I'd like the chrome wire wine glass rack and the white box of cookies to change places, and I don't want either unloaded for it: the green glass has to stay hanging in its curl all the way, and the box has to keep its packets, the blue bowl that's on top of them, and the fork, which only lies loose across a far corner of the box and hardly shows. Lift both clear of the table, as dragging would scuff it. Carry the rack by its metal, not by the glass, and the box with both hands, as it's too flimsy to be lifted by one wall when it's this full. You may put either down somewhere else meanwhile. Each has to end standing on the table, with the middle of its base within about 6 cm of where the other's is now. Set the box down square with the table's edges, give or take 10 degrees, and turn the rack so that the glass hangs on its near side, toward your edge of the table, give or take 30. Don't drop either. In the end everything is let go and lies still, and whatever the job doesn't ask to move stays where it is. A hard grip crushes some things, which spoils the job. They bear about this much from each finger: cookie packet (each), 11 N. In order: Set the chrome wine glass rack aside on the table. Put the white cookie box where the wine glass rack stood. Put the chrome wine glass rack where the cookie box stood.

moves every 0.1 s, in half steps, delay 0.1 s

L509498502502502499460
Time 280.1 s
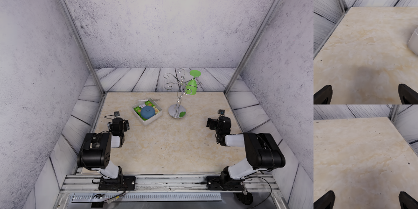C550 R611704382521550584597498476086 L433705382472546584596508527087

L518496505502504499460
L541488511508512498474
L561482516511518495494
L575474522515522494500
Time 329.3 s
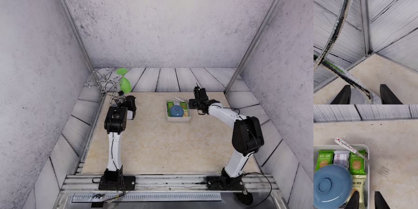C550 R569686406496574567600508497020 L421695431426509567567505574038

hold
hold
hold
hold
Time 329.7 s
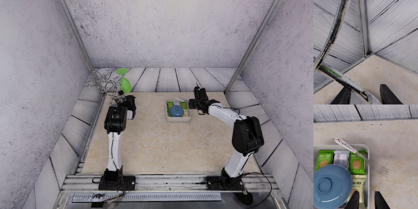C550 R569686406496574567600508497020 L421695432426509567568504574038

hold
L500498500500500500462
L500498500500500500462
L500500500500500500484
L501498502501500502493
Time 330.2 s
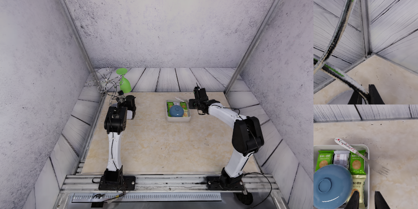C550 R569686406496574567600508497020 L420695432426509567567504574008

L500498500501500502493
L500498500501500502493
L501488502
L501478502
L501454502502500501493
L501430502504500501493
L501408502506500500493
L500386500508500500493
L502376499511500501493
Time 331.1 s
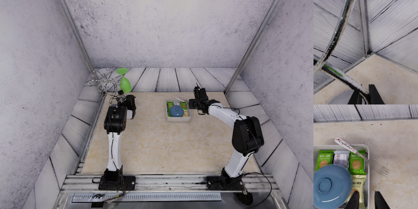C550 R569686406496574567600508497020 L420695432426511567568506573008

L500366500517498501493
L498368501521496502493
L498370501525496501493
L496370501528496502493
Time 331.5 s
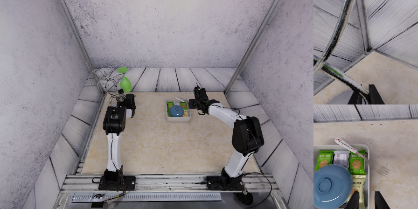C550 R569686406496574567600508497020 L421695432428515567569510572008

L496370501528496502493
L496370501528494502493
L496370501528494502493
L496372501530494502493
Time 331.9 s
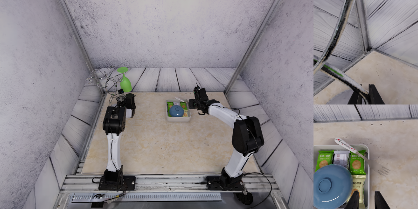C550 R569686406496574567600508497020 L421695432428516567569511571008

L497374503532494501493
L497376505534494503493
L497380505535496500493
L497394505534496501493
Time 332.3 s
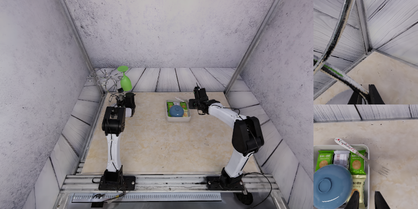C550 R569686406496574567600508497020 L421691431428516567569512571008

L497418503529496500493
L499452504523496500493
L501488504512500499493
L503512503
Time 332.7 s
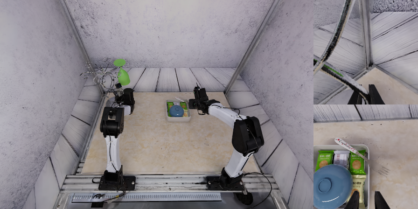C550 R569686406496574567600508497020 L420677432425506566566502575008

L506522505
L506524505498504499493
L506522505498504499493
L503522503
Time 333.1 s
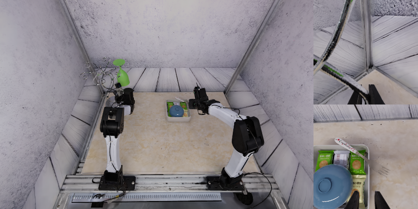C550 R569686406496574567600508497020 L419676431425505566566501575008

L503524503496504499493
L505524503496504499493
L505524503496504499493
L506526500494504500493
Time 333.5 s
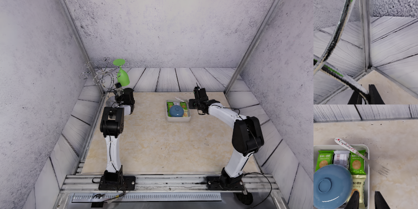C550 R569686406496574567600508497020 L420676432426505567567501575008

L508526500493506498493
L516524499494512500493
L527520500494518500493
L541514499496528499493
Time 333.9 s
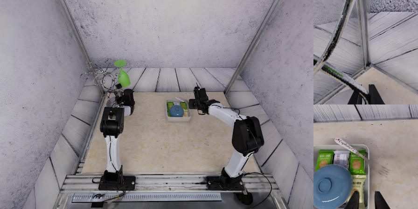C550 R569686406496574567600508497020 L421679432428507569569502572008

L556500498498536501493
L570478497504544501493
L578450496511550501493
L579420494519552501493
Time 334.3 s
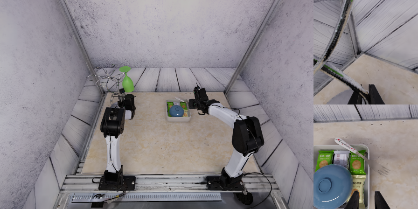C550 R569686406496574567600508497020 L429691430441516579581507559008

L580396496527552500493
L578386496534552501493
L579390494534554503493
L580398489534556503493
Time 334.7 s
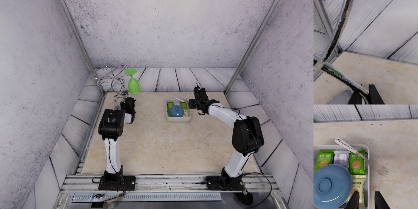C550 R569686406496574567600508497020 L440690428463517592593505536008

L580406487532556503493
L581408485532556503493
L581402485532558503493
L578396482534558503493
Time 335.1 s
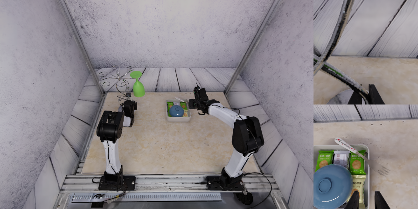C550 R569686406496574567600508497020 L451691425488517598599503511008

L578388482538560502493
L575386480540560501493
L571388478540558501493
L568394474538558503493
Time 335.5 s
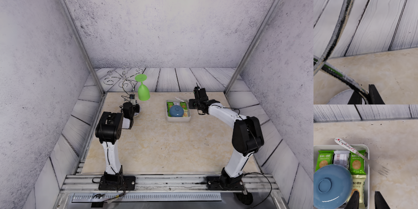C550 R569686406496574567600508497020 L463691421516517597599500484008

L567398472538558503493
L566402470536560502493
L566404469536562502493
L565410467536562502493
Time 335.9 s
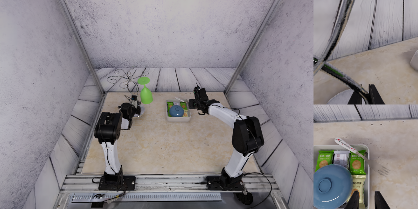C550 R569686406496574567600508497020 L471691417539516591592499461008

L565416467534562501493
L565422467532564501493
L564428469529564500493
L561436472527566500493
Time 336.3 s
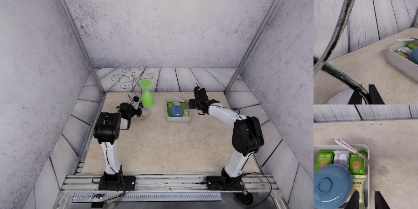C550 R569686406496574567600508497020 L480690412561514578579498439008

L559446473523566502493
L554462472519566501493
L551482467511566501493
L550498463504566499493
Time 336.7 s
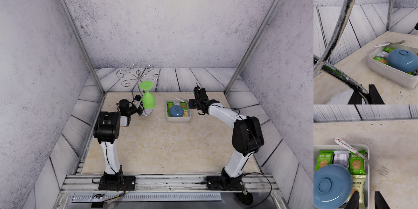C550 R569686406496574567600508497020 L487683408580508560560502420008

L547506459499566498493
L536526460499558498493
L529544463499550498493
L520558467501536498493
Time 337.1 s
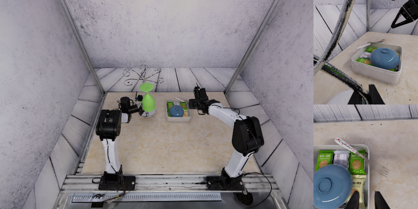C550 R569686406496574567600508497020 L493686404591508540540501408008

L513560473499528498493
L510542478501522498493
L509522481507520496493
L507522481503518495493
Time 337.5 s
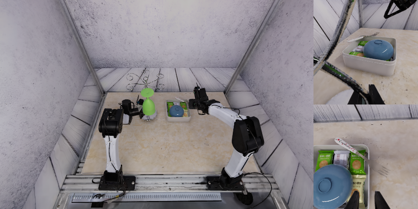C550 R569686406496574567600508497020 L494694403594509533534500406008

L504526486497512497493
L502528491491508498493
L500532494485504500493
L497536497484502501493
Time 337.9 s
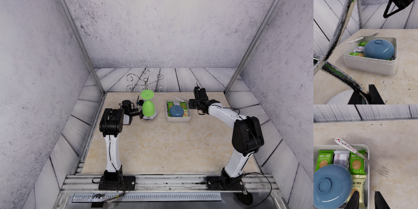C550 R569686406496574567600508497020 L494695403594508533533504406008

L496542499482498501493
L496546501480498502493
L494548502478496502493
L496548499478498502493
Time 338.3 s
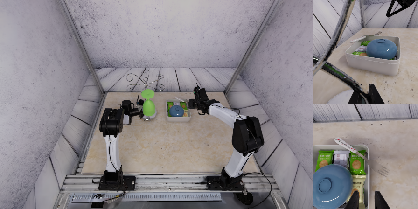C550 R569686406496574567600508497020 L494695404593509536536504407008

L496548495478500502493
L496548495478500502493
L498548492478502502493
L498548492478502502493
L498548492478502502493
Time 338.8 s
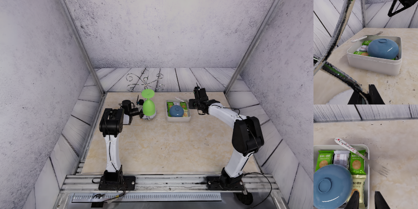C550 R569686406496574567600508497020 L494695405593509537537504407008

L498548492478502502493
L497546490479502500493
L497546488479500500493
L496546487479500500493
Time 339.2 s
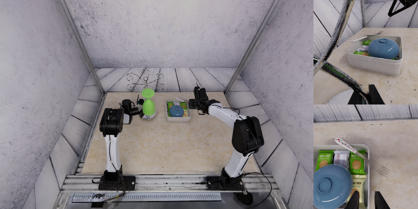C550 R569686406496574567600508497020 L494695405593509536536504407008

L498544486480500502493
L499544488480500502493
L499542488480498502493
L499542488480498502493
L499542488480498502493
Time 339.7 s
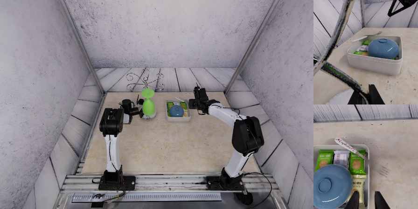C550 R569686406496574567600508497020 L494695405593509536535504407008

L498520492483498499493
L497498497486500496493
L497498497487500498531
L497500497487498498531
L499498496487498498523
L501492498491500496500
L501490498493500496500
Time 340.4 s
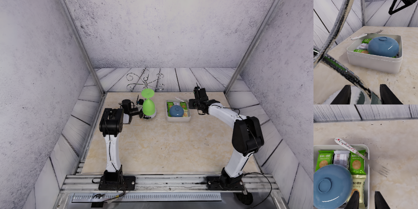C550 R569686406496574567600508497020 L493697405593511536536502407037

L503490497493500496500
L494488493493500496500
L487486491493500496500
L466482483494500495500
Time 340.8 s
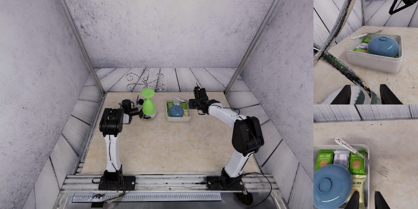C550 R569686406496574567600508497020 L493697405593511536536500407037

L449476475496502495500
L439466468498504494500
L443454469505506496500
L456450469510508497500
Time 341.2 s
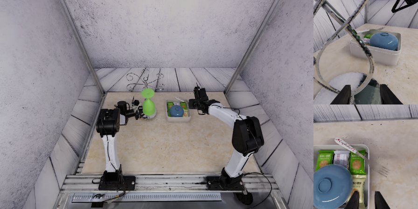C550 R569686406496574567600508497020 L484698403592511538539494408037

L473458472510510497500
L482466474508510498500
L485470475508510498500
L485470477508508500500
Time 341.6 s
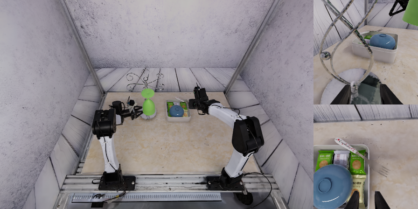C550 R569686406496574567600508497020 L478696401592510537538495408037

L486466479508506500500
L486466479508506500500
L493468481508506498500
L491470482508506498500
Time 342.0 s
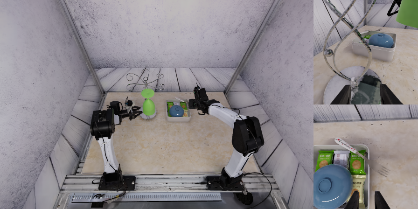C550 R569686406496574567600508497020 L475695400592510537538496407037

L491472482506506498500
L493470483506506498500
L496470487506506500500
L501468489508506500500
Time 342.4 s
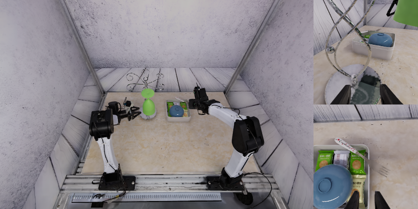C550 R569686406496574567600508497020 L473695399593509537537495407037

L504468491508506500500
L504466493508506500500
L504466493508506500500
L503470495508504500500
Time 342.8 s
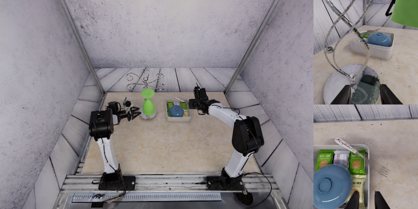C550 R569686406496574567600508497020 L473694398593509536536496407037

L501482498506502498500
L502494499
hold
hold
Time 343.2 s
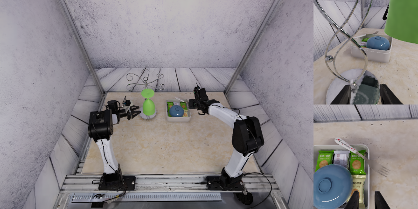C550 R569686406496574567600508497020 L473691397593508535535500406037

L499504498
L499506498
L499506498
L500506500
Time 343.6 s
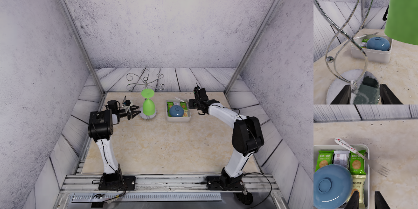C550 R569686406496574567600508497020 L473690397593508535535499406037

L500506500
L500504500
L500506500
L500504500
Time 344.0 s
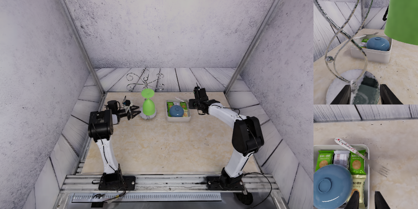C550 R569686406496574567600508497020 L473690397593507535535499406037

L500504500
L500504500
L500504500
hold
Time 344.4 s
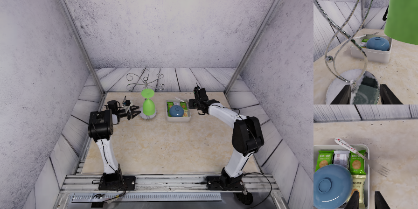C550 R569686406496574567600508497020 L473690397593507535535499406037

hold
hold
hold
hold
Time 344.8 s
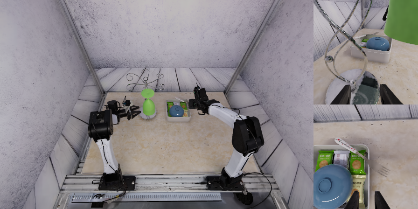C550 R569686406496574567600508497020 L473690397593507535535499406037

hold
hold
hold
hold
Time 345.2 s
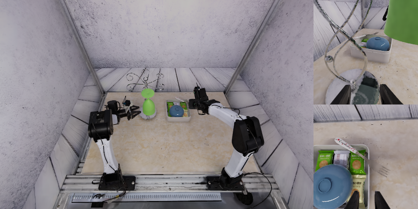C550 R569686406496574567600508497020 L473690397593507535535499406037

done
